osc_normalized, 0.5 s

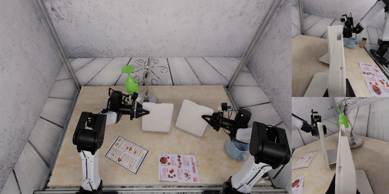R 376 -259 158, 45 89 -4, 86 -45 -26, 12. L 399 60 175, -7 -100 -6, -98 5 21, 12. Camera -131 73 903, 66 -1 -75, -1 -100 0

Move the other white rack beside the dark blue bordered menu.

[0.000, 0.000, -0.002, 0.000, 0.000, 0.000, 1.00, 0.001, 0.000, -0.003, 0.000, -0.004, 0.004, 1.00]
